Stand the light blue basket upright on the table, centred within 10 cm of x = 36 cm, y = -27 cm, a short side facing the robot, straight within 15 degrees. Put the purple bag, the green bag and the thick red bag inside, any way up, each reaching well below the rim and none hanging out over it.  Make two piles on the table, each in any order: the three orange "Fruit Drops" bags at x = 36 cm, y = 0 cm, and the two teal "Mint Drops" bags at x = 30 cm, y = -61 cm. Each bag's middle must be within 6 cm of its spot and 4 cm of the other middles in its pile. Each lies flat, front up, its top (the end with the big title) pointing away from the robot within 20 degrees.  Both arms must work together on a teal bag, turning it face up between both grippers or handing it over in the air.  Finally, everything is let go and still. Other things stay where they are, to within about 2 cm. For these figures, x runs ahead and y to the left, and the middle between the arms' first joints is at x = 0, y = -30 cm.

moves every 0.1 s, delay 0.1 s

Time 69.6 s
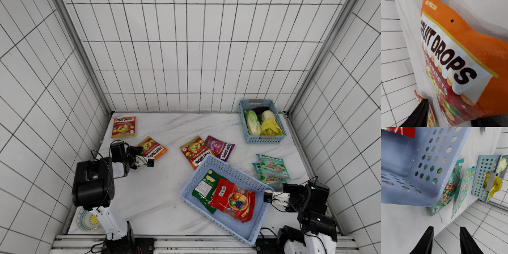C550 R600698328499569572501428569035 L436718387526558577480581445046

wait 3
R502499500
R502499500
R502500500
hold
hold
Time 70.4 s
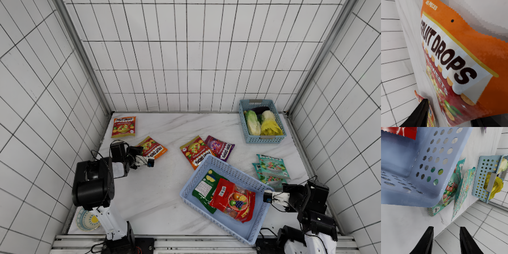C550 R600698328499569572501428569035 L436718387526558577480581445046

hold
R501495501498506504495 L500499500501500500460
R501490503497512508495 L500499500501500500460
R501486506495518512500 L500498500501500500473
R502485507494522513500 L498509492495499500486
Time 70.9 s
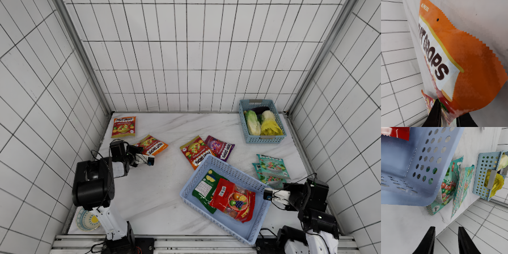C550 R599695329501571571510429570031 L436715390527554580479584450013

R504488509493524514500 L498510492495498500488
R505488511492526514500 L499509492495499500488
R506489513493526514500 L499504492495499500488
R506489515493526514500 L499500492495499499490
R506490517494526514500 L500490493496499499490
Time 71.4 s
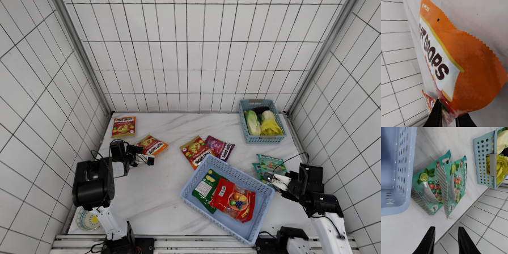C550 R600689335506578563540440570031 L436714389527554580479584450013

R504490518494525514500 L500482494496499499490
R503492519494525514500 L501475496497500500490
R502493519494524514500 L501469498
R502495519494524514500 L501467501
R501497519494524514500 L500465505503501500490
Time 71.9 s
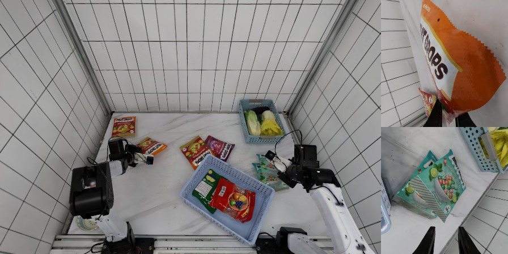C550 R601687344510585552568456559031 L436711385526562574481579441012

R501499519494524514500 L500468508506501500490
R500502518494523515500 L501471511508501500490
R500506516493523515500 L501472513510502500490
R500509515493523515500 L501473513510502500490
R500512513493523515500 L500473513510502500490
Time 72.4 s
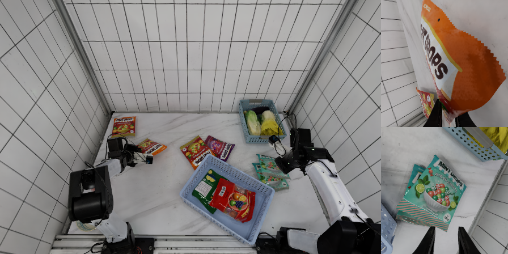C550 R601687353510590543588472539031 L436709384525564572481577439012

R499515512493523515500 L501473514510502500490
R498519509494522515500 L501474513510502500490
R497519507494520515500 L502476512510502500490
R497516504496516512500 L502482509508502500490
R497513504497513510500 L502490506505501500490
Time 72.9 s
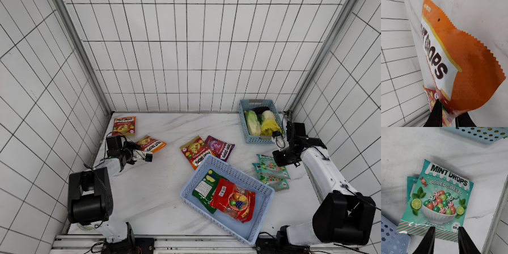C550 R601694357506594533598488515031 L436704387526559576480580444012

R496510503498510509500 L501496504
R497510503499508508500 L500499502
R497510503499507507500
R497510503500506506500
R497512502499506506500
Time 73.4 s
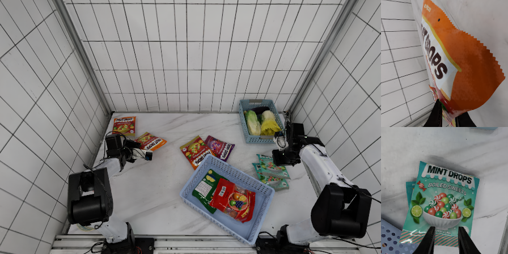C550 R600697358503595530600496504031 L436702388526557578480582446012

R497512500498505505500
R497512498498504504500
R497510497498502504500
R497508497498501503500
R497508496498500503500
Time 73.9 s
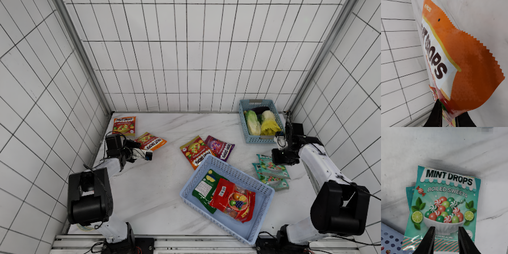C550 R600698359502595531600498499031 L436702388526557578480582446012

R498508496498499502500
R498508496
R498507497
R499505498
R499502499
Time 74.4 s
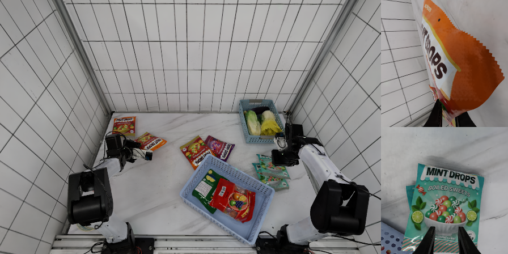C550 R600700359500596529600500499031 L436702388526557578480582446012

hold
hold
hold
R500507500 L499496499498492498490
R500515500 L499492498496484497490
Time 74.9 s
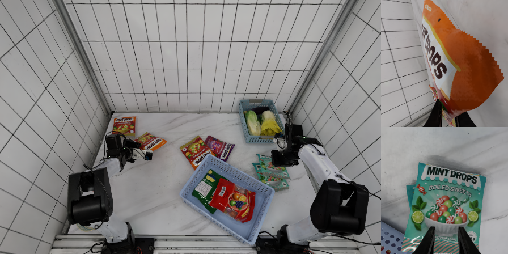C550 R600700358500596529600500499031 L436702388526557578481582446012

R500520500 L499487497495477496490
R500520502 L497482494494473495490
R501514504 L494481492494470495490
R501510505 L491483491493469495490
R501508505 L490485489493468495490
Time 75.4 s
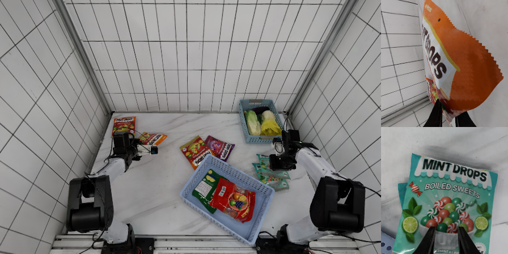C550 R599708357500596528600500499031 L439697387509562578501579438012

R501509504 L490485487493467495490
R501510502 L490486485493467495490
R501509502 L490485483493467496490
R501506501 L490486481493466496490
R501505501 L490486480493466496490
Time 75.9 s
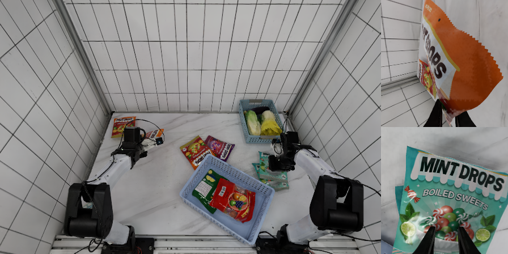C550 R599710358499596529600501500031 L441692384488568572528572436012

R500504497 L490488478493466496490
R498504493 L489489476493466497490
R497503490 L489494475492466498490
R496503486 L490499474491467498490
R497503483 L490503473490467499490
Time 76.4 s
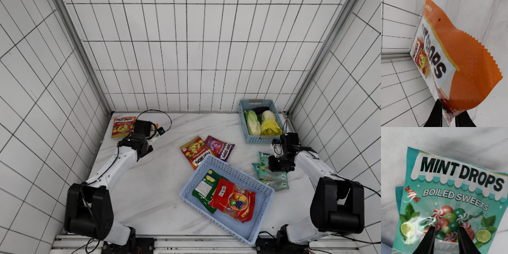C550 R599710358500595532600501500031 L443685379471574561554565447012

R496504480497501500500 L489504472489467499490
R495504477496501500500 L489502472489467499490
R494504476495501500500 L489502472489467500490
R493505475494501500500 L489503470489467501490
R493505475494501500500 L489505469489468501490
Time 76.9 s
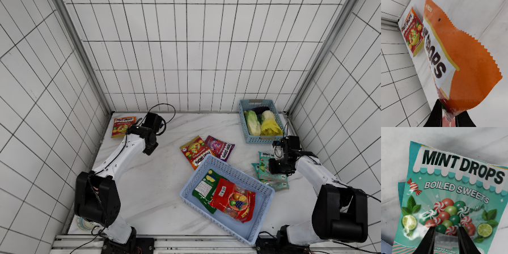C550 R598710355500594535600500500031 L445684375460582541576555465012

R493505474493501500500 L489506469488468502490
R494505474493502500500 L488505470488469502490
R496504477493502500500 L489506472488469502490
R497504481494502499500 L490508471487470502490
R498501484494502499500 L491510471486471501490
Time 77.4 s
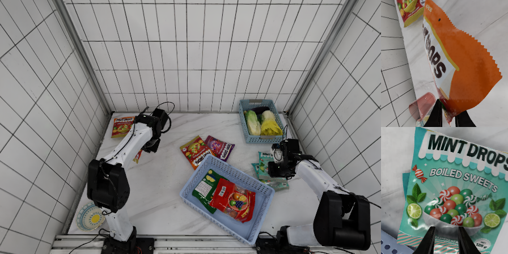C550 R597710351499594534600501500031 L446685371455587519588547491012

R498498486495501499500 L491511472486471500490
R499494487495501499500 L490512473486471500490
R499490488495501499500 L490513474485471500490
R499484490496501499500 L488517476486478503490
R500478493 L488520477487486506490
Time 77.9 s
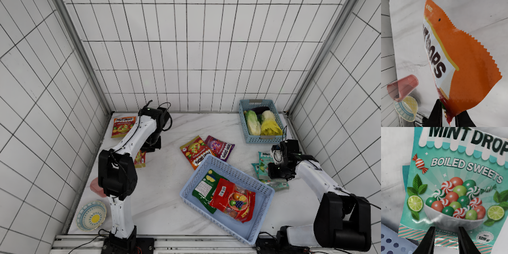C550 R596710348499596529600501500031 L447690369460592499590540518012

R500476497 L488519478488493508490
R500478499 L488515479489496508490
R500480499 L487514482489498509490
R500481498 L487513483490500509490
R500480499 L487513484490500509490
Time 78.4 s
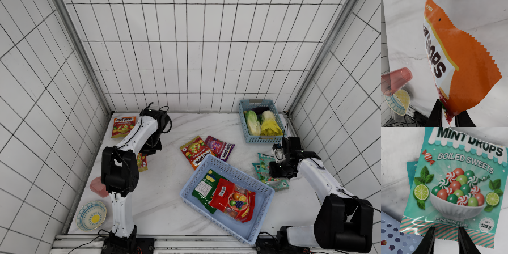C550 R596705347499596528600502500031 L447694368460591494588541524012

R500479500 L486513483490501510490
R500480499 L486512485490501511490
R500480499 L486512484490501511490
R500482499 L486510485490502511490
R501484500 L486507484490502510490
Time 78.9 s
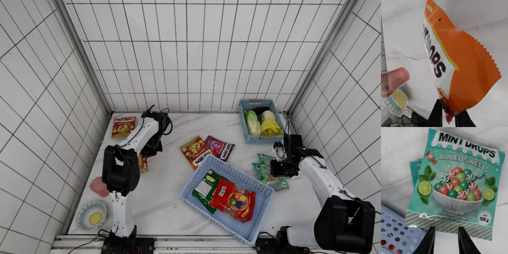C550 R596702347498596527600502500031 L448697368458591493587542525012

R501487501 L485507484490502510490
R500488501 L485507484490501510490
R501487502503501498500 L485507484490501510490
R501487502503501498500 L485507484490501509490
R501489502502501499500 L487506485490501508490
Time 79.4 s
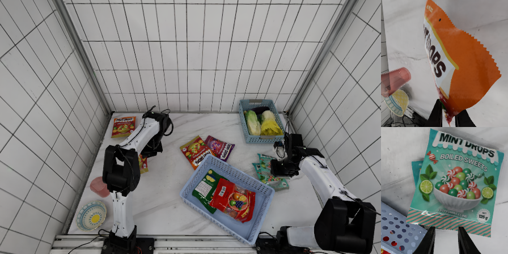C550 R596700347499596528600502500031 L447697368456589493586545524012

R501494500 L488504485490501507490
R501499499 L491503487491501506490
R500501498 L494500489494501504490
L496498494497501502490
L498496498
